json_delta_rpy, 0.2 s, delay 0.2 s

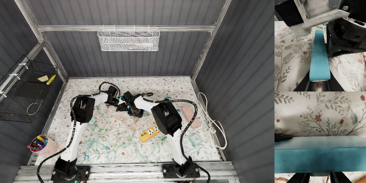R 360 -65 16, 20 -5 -98, -24 -97 0, 41. L 415 -11 17, -25 -90 -35, -97 26 1, 30. Camera -124 -63 885, 63 -1 -78, -2 -100 0

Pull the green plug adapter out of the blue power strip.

{"right": {"position": {"x": -10.1, "y": 1.2, "z": 0.9}, "rotation": {"roll": -0.1, "pitch": 1.8, "yaw": 0.5}, "grip": 0.00}, "left": {"position": {"x": 4.6, "y": 0.5, "z": 2.5}, "rotation": {"roll": 0.0, "pitch": -1.5, "yaw": 0.2}, "grip": 0.00}}
